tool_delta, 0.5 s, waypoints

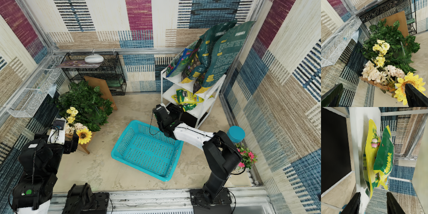R 106 678 524, 51 25 82, 16 -97 20, 40. L -419 543 304, -29 28 91, 87 48 13, 94. Camera 893, -1 78 62, 100 1 0

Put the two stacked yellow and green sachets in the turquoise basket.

R500498538500499498499
